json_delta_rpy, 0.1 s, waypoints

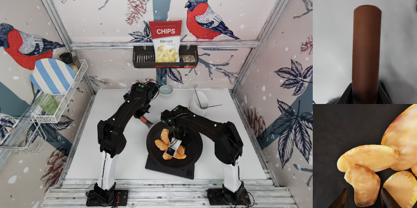R 230 -82 99, -22 -17 -96, 53 81 -26, 48. L 392 162 182, 20 29 -94, 80 -60 -2, 31. Camera -119 51 884, 64 0 -77, -1 -100 -1

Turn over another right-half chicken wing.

{"right": {"position": {"x": 1.1, "y": -0.1, "z": -1.7}, "rotation": {"roll": -0.1, "pitch": 0.0, "yaw": 0.1}, "grip": 0.49}, "left": {"position": {"x": -0.4, "y": 0.2, "z": 0.0}, "rotation": {"roll": 0.2, "pitch": 0.1, "yaw": 0.5}, "grip": 0.27}}
